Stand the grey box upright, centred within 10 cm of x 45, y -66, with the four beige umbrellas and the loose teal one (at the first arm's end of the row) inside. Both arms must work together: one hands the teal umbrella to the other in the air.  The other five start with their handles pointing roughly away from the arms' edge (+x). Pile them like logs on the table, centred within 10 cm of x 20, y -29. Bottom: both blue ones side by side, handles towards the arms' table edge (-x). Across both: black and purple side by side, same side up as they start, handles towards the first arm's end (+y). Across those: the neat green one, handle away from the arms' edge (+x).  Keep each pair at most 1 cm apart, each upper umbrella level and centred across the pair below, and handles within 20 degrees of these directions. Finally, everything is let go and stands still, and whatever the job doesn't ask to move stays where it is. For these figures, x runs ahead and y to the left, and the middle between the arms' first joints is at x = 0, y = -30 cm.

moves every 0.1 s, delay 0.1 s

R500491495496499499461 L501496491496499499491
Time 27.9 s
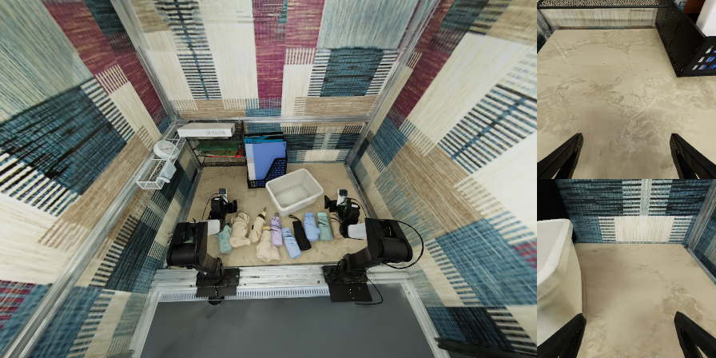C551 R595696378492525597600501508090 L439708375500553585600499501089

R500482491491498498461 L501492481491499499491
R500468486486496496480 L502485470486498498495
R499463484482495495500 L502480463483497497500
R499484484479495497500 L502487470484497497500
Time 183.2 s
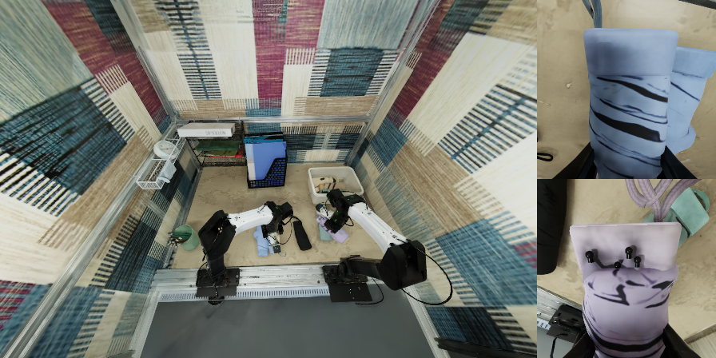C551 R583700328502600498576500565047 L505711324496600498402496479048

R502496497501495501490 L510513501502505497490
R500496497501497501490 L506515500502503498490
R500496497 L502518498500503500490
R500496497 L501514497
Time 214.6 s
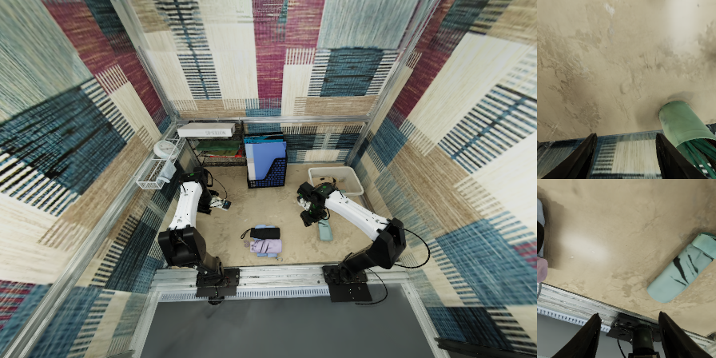C551 R555689331500600496590501544059 L428679346498600505480505402060

R532508515503520499500
R527508513503517499500
R528508514503517499500
R526508514503516499500
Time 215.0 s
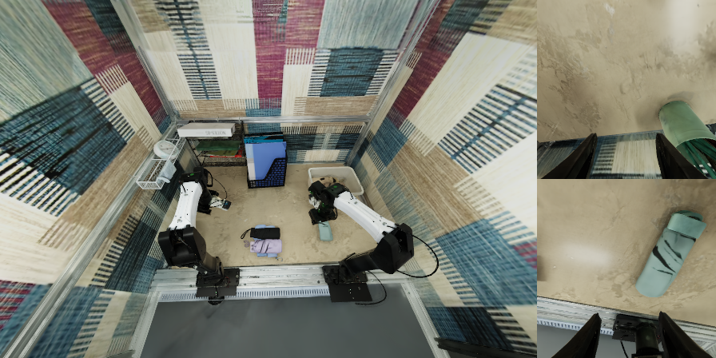C551 R565691333500600497597501526059 L428679346498600505480505402060

R527508513502516498500
R526507513502515498500
R521506512502512498500
R518506511502510499500
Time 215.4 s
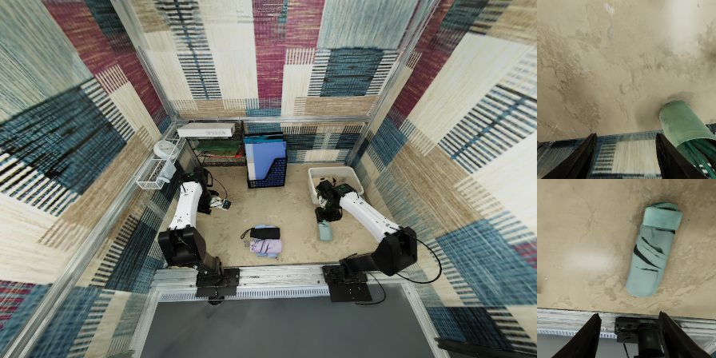C551 R572692334500600497599501511059 L428679346498600505480505402060

R515506510502508499500
R513505509502507499500
R511504509502506498500
R511504509502506498500
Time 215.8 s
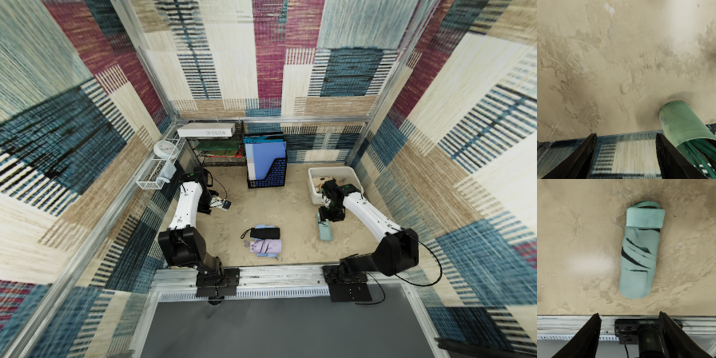C551 R577693335499600497600501503059 L428679346498600505480505402060

R511504509502506498500
R512505509502506498500
R510504509502505498500
R507504508502503498500
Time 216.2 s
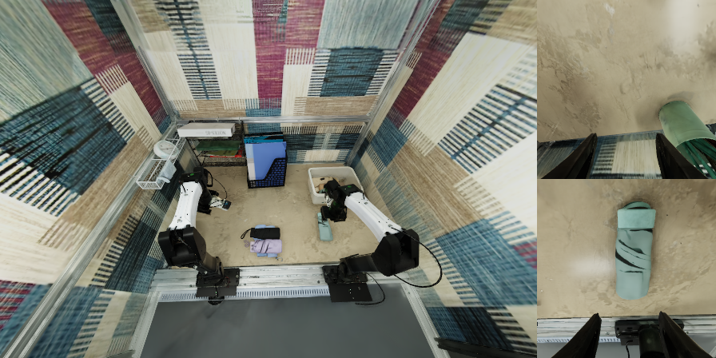C551 R579694336499600497600501498059 L428679346498600505480505402060

R505503508502502498500
R505503507
R505503508
R505503507
R504503506
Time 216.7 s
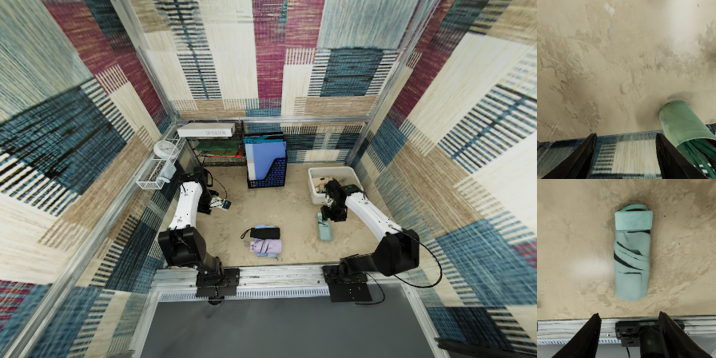C551 R579694336499600498600501497059 L428679346498600505480505402060

R503503504
R502502503
R502502501
R501502501
